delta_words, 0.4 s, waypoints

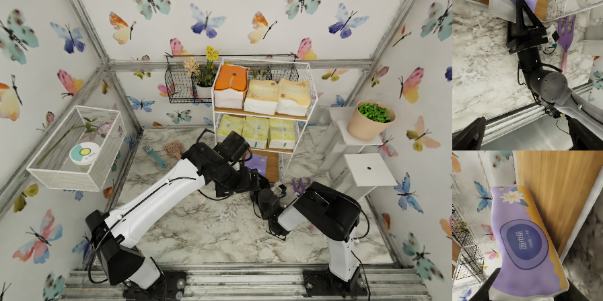R 127 743 437, -16 21 96, -7 97 -22, 50. L 56 560 289, 47 88 10, 88 -47 -4, 89. Camera 797, 0 78 63, 100 0 0

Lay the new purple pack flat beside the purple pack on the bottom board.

R left 6 down 6 away 4 ccw 2 tipright 1 close 35 L left 1
